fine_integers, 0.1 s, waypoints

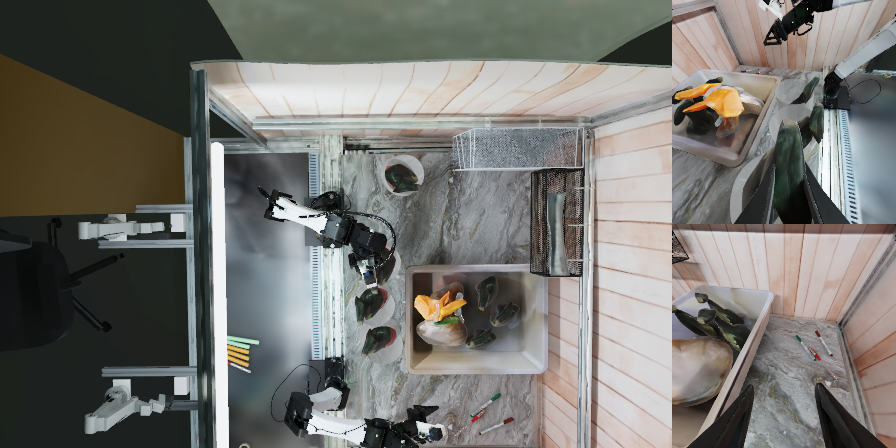R 339 -337 260, 88 16 -44, 17 -99 -1, 60. L 129 133 312, 27 -84 -48, -96 -27 -7, 23. Camera 44 358 2020, -1 -3 -100, 100 -2 -1
33926,-33666,25964,-25811,-2173,-16012,6026,12925,13337,31190,18027,-14280,11326,2286

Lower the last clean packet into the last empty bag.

33941,-33651,25991,-25827,-2195,-15964,5998,12275,15026,25803,16487,-14256,10986,0
